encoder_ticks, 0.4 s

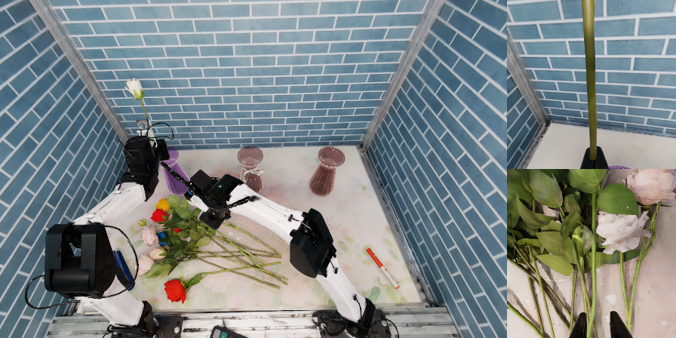R joints 54 131 125 -65 -2 -6, 303 118 128, 14 28 -95, 86 -50 -2, 17. L joints -2 100 72 16 -14 2, 545 329 283, 96 21 -20, 20 -98 -8, 0. Camera -60 -25 846, 63 0 -78, -2 -100 -2
2662,3543,3468,1307,2021,1981,17,2030,3183,2869,2230,1883,2066,0

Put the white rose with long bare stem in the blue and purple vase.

2671,3590,3525,1267,2032,1984,16,2022,3198,2850,2310,1891,2088,0
